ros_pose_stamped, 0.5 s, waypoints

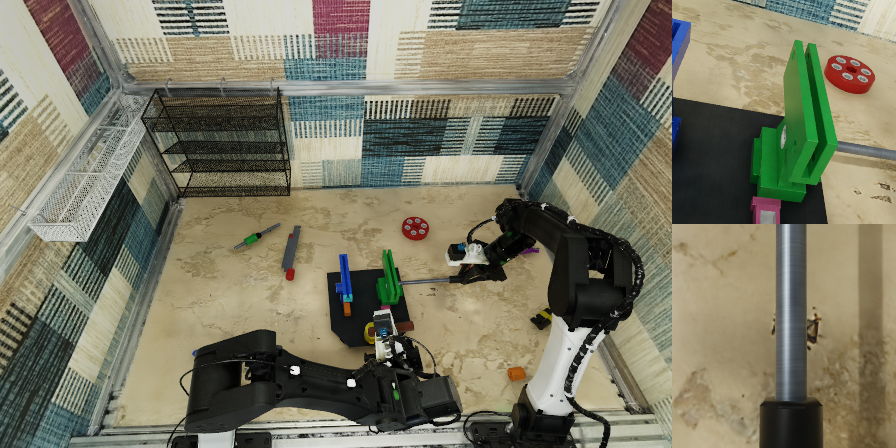R 354 -264 70, -2 50 -86, 100 4 0, 19. L 186 -44 153, 96 -6 -27, 1 -97 25, 12. Camera -147 70 872, 65 -2 -76, -4 -100 -1
right_pose: {position: {x: 0.3540, y: -0.2641, z: 0.0698}, orientation: {x: -0.670, y: -0.695, z: -0.180, w: 0.189}}
right_gripper: {position: 0.0186}
left_pose: {position: {x: 0.1860, y: -0.0442, z: 0.1529}, orientation: {x: 0.792, y: 0.079, z: 0.597, w: 0.099}}
left_gripper: {position: 0.0119}

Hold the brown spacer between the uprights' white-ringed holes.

right_pose: {position: {x: 0.3538, y: -0.2644, z: 0.0697}, orientation: {x: -0.670, y: -0.695, z: -0.180, w: 0.190}}
right_gripper: {position: 0.0044}
left_pose: {position: {x: 0.2495, y: -0.0267, z: 0.1311}, orientation: {x: 0.793, y: 0.021, z: 0.609, w: -0.002}}
left_gripper: {position: 0.0000}
